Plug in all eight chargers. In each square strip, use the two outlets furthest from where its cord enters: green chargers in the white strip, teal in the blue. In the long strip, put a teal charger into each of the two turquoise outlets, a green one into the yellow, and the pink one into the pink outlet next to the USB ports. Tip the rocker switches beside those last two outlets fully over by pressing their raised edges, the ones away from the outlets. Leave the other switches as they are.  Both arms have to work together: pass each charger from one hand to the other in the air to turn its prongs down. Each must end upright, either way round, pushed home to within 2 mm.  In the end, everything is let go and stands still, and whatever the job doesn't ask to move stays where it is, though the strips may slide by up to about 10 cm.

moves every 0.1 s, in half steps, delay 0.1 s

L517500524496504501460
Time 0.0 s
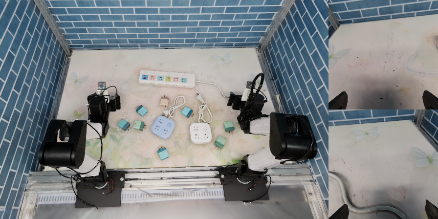C563 R599713382512544589599498488093 L432710380489540591599511507094

L536498548490508503460
L552496572488512504460
L538490558492508503460
L535496552488506504460
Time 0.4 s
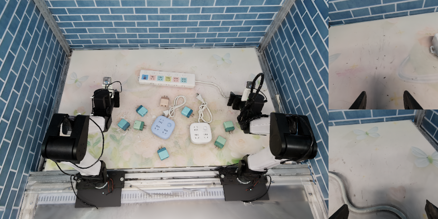C563 R599713382512544589599498488093 L437710387494543590599511501036

L541504549485506506474
L555502563483508506491
L563500564483510508500
L562504558483508508500
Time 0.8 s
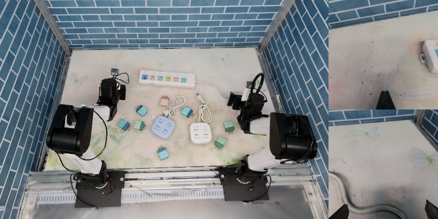C563 R599713382512544589599498488093 L445709396499548587599513495000

L559508553481508511500
L563510548481508511500
L565508546481510513500
L566508542481510513500
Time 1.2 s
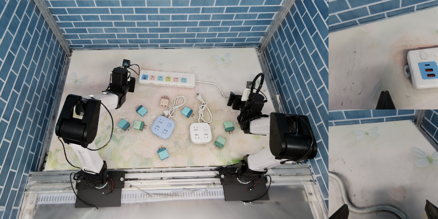C563 R599713382512544589599498488093 L457709405503555584598515487000

L569508535481510513500
L571510531482510514500
L568510527482510514500
L565510522482510514500
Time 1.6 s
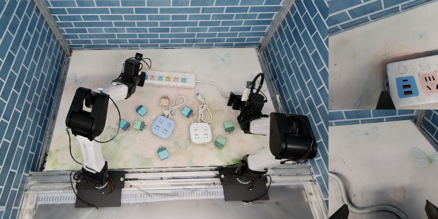C563 R599713382512544589599498488093 L470709412507561579596517479000

L556510515484508514500
L546512510486506514500
L537512507488506514500
L527512507489504511500
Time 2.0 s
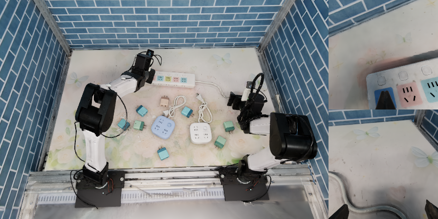C563 R599713382512544589599498488093 L480709415509566574594519472000

L521508505491502511500
L519504506495502509500
L517502506495502509500
L517502506497502508500
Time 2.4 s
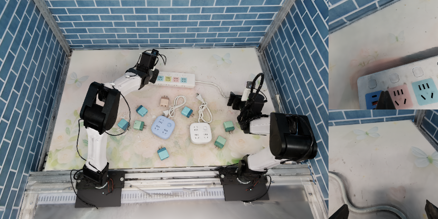C563 R599713382512544589599498488093 L484711415508570571593520469000

L517500506497502508500
L517500506497502508500
L515500506499502508500
L509500507499500506500
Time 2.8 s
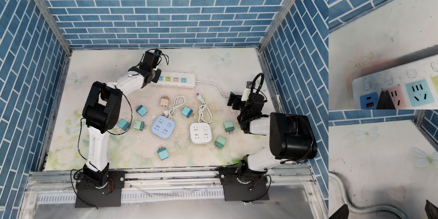C563 R599713382512544589599498488093 L487711415508571570592521467000

L505502505
L501500508
L501498508
L501498508
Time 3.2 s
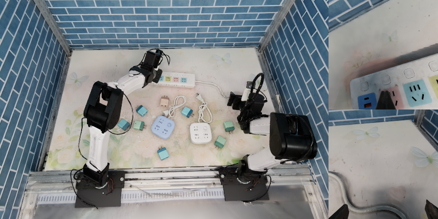C563 R599713382512544589599498488093 L487711415508572569592522467000

L501496508
L501498506
hold
hold
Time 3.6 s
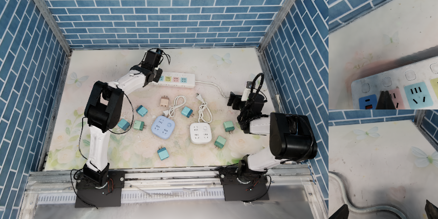C563 R599713382512544589599498488093 L487711416507572569592523467000

hold
hold
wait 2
L495508511
L488518520
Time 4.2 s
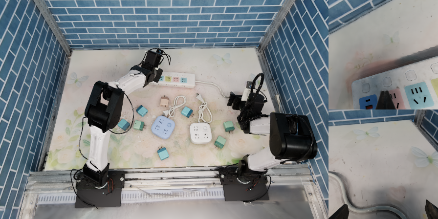C563 R599713382512544589599498488093 L487711416506572570591524467000

L489528528
L494530531
L496524533
L496518529505500495500
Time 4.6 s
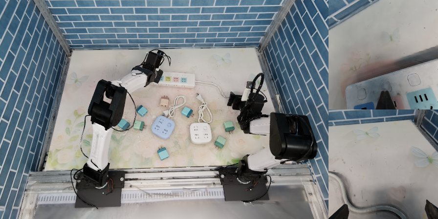C563 R599713382512544589599498488093 L488716419505573568591525466000

L499510522507500495500
L498508518507500495500
L498510512503500496500
L495514509
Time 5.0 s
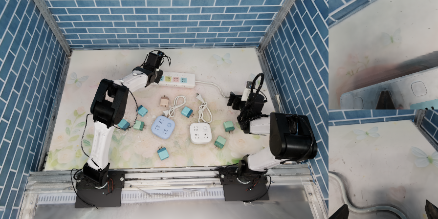C563 R599713382512544589599498488093 L488719421505572569591525467000

L493512507
L493514505498500498500
L490520501
L490524499494500499500
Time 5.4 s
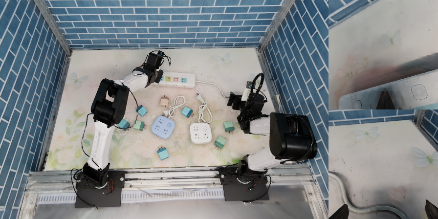C563 R599713382512544589599498488093 L488719421506571570591525467000

L490530497492500499500
L487532496492500499500
L487534494490500499500
L487534492490500501500
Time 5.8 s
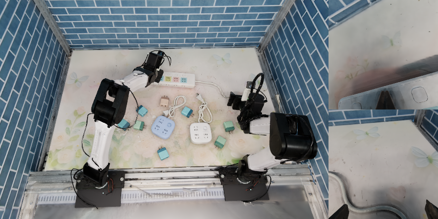C563 R599713382512544589599498488093 L488719422506571570591525467000

L487534492490500501500
L487534492490500501500
L487536490490500499500
L487534490490500499500
L487534490490500501500
L487534490490500501500
L488532487490500503500
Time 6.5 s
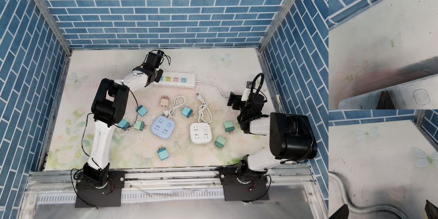C563 R599713382512544589599498488093 L488720423507571570591524467000

L492530485490500503500
L492530485490500503500
L492530485490500503500
L490530485491500505500
L490528485491500505500
L490528485491500505500
L490528485491500505500
L490528485491500505500
L490528485491500505500
L490528485491500505500
R493506495492498501467 L496502497500500500500
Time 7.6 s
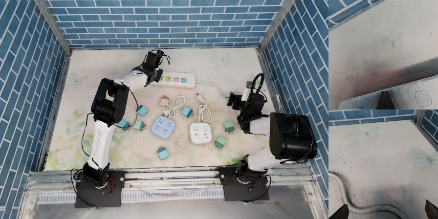C563 R599713382512544589599498488093 L488720423507571570591524467000

R485512490484494500467 L501476508510500497500
R480514484478492501482 L504452518517500492500
R474508487478490501500 L510426527525500489500
R465506480472486500500 L511396525529500488500
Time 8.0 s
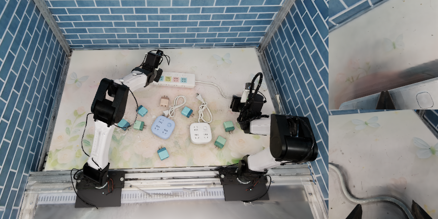C563 R598717380511552585599498489061 L488720424508570571592523467000

R460510471464484501500 L513368522531500488500
R464512468466486500500 L513358522532500486500
R464514452460484499500 L515334520536500485500
R472514459468488500500 L515336522536500485500
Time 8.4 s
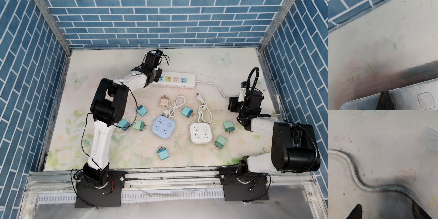C563 R594717377506563578600497495061 L487719424508569572592523468000

R480508470478490499500 L518338526538500485500
R488500485488494500500 L519348526536500485500
R491496495494496499500 L518360526534500485500
R479492479484490500500 L517338524538500483500
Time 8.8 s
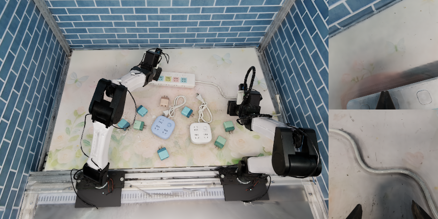C563 R592720372504572569600497498061 L487716424508568573592523468000

R480486484488490500500 L518336526538500483500
R484486488492492499500 L517346524536500485500
R481494462480490501500 L517356522534500485500
R473500435466486500500 L517364520534500485500
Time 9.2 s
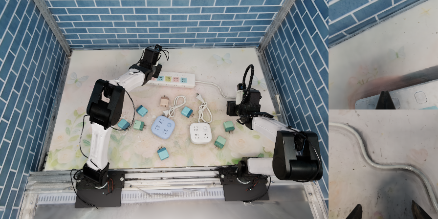C563 R590719369502576565600497501061 L487710424509565575592523469000

R474494443470488500500 L515366520532500486500
R478494436470488500500 L537382503527502488500
R480500428466488500500 L557404487519502491500
R479498416462488499500 L571424473511502494500
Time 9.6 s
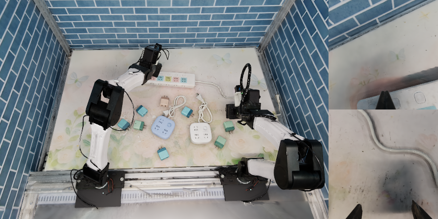C563 R587718362499583555600497507061 L488708424510565576592523469000

R482494436470490500500 L566424477513500494500
R483492432470490500500 L564430478509498495500
R489494429470490500500 L552434483509494495500
R486490427472490500500 L549440488509492495500
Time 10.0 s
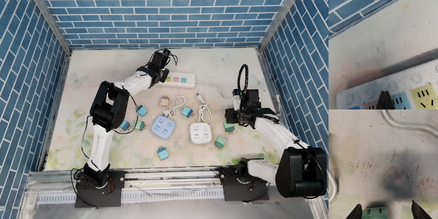C563 R584717353497590543599498511061 L497711416510569571590523464000

R487488435476490499500 L545446492509492495500
R489492445478492501500 L544452494509494495500
R492492455482492500500 L540456499509494495500
R493492461484494500500 L535458504511494494500
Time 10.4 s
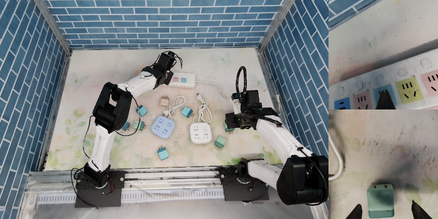C563 R583715345496594533599499515061 L501711412508573568590524464000

R494490467488494500500 L531456506511494494500
R494490472490494499500 L533452508513496494500
R495490474490496501500 L534448510513496492500
R495490474490496501500 L536448511515496492500
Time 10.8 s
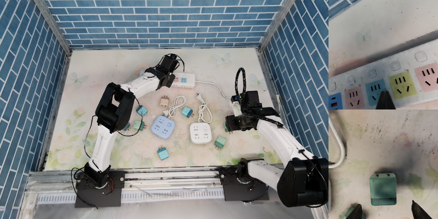C563 R583715341496596528599500516061 L502714410506575566590525464000

R495488476492494501500 L536448511515496492500
R493490479494494501500 L532448512515496492500
R494490485494496501500 L528444514517496492500
R494492489 L525442519517496492500
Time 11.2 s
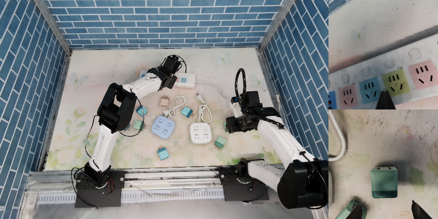C563 R583714339495597525599500517061 L504715408505577564590525464000

R497492492 L523440521519496489500
R497494492 L525440521519496489500
R497496492 L525440521519496489500
R495496495 L525442521517498490500
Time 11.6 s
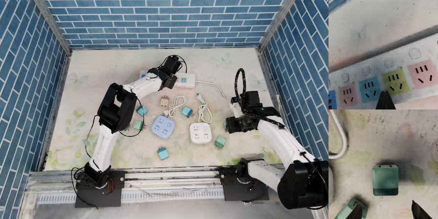C563 R582714338495597524598500517061 L505715408504576565590525465000

R497496496 L518452518515498492500
L508468511509500495500
L501482506506500497500
L498486502
